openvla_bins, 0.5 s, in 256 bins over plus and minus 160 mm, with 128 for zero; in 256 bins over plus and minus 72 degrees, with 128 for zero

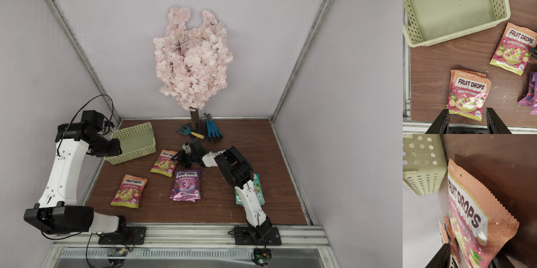R -158 161 967, -87 23 44, 48 62 62, 45. L -387 83 730, 0 37 93, 100 -7 3, 41. Camera 871, -2 -65 -76

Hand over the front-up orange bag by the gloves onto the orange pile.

128 125 125 128 128 129 0 128 128 128 128 128 128 115
